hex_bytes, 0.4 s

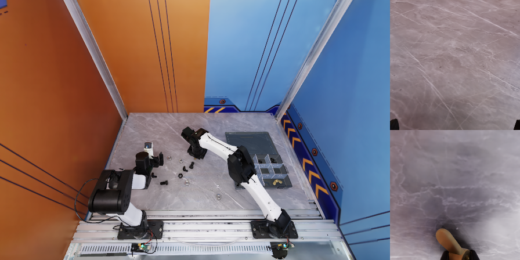R 12 859 514, 1 99 17, 90 7 -44, 19. L -250 805 500, -2 44 90, 100 5 0, 95. Camera 875, 0 76 65, 100 0 0

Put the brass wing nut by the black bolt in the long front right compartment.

8128505727FD7E25D7FFF800800800800800800023
